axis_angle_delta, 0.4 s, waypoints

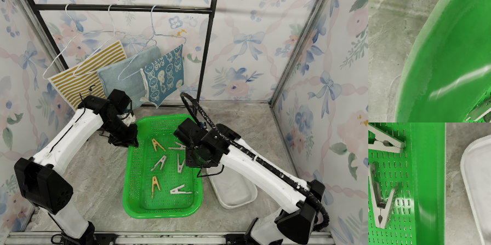R 226 -98 241, 35 6 -93, 2 -100 -6, 17. L 307 147 213, 5 -30 -95, -2 -95 30, 17. Camera -127 -46 882, 63 0 -77, 0 -100 1

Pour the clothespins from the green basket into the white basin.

right position: 2.0 -5.0 5.0; rotation: -0.51 -0.82 0.26 11.4; gripper: 0.0
left position: 2.0 -6.0 3.0; rotation: -0.49 -0.83 0.27 10.9; gripper: 0.0
